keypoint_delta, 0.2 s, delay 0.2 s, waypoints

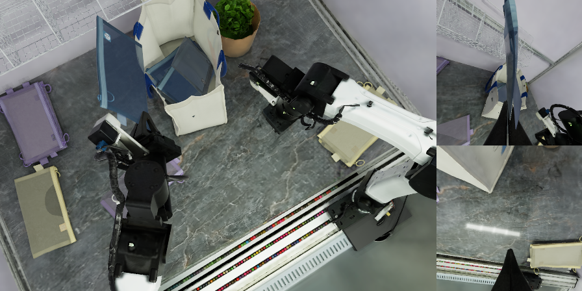R 142 843 298, -12 98 14, 76 0 65, 0. L -137 646 220, -18 27 95, 80 -53 30, 2. Camera 1010, 0 97 26, 100 0 0

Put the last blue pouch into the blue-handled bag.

R500499499500501501500501501 L526462545544566475547554482
